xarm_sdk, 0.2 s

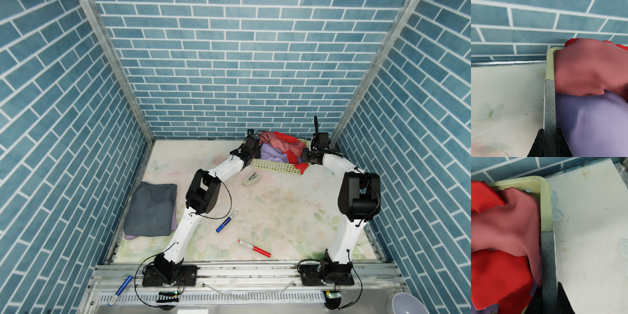R 528 -331 115, 62 -8 -78, -24 -97 -9, 12. L 579 -51 117, 78 -29 -56, -20 -96 22, 13. Camera -125 69 895, 64 -2 -77, -1 -100 2
right.set_servo_cartesian([528.0, -330.6, 115.3, -173.2, -38.2, -18.3])
right.set_gripper_position(111)
left.set_servo_cartesian([578.9, -50.6, 117.0, 158.9, -53.2, 5.4])
left.set_gripper_position(117)

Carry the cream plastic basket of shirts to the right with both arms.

right.set_servo_cartesian([537.7, -381.0, 128.0, -171.8, -41.9, -8.9])
right.set_gripper_position(0)
left.set_servo_cartesian([545.9, -96.0, 138.0, 159.5, -56.1, 14.5])
left.set_gripper_position(0)
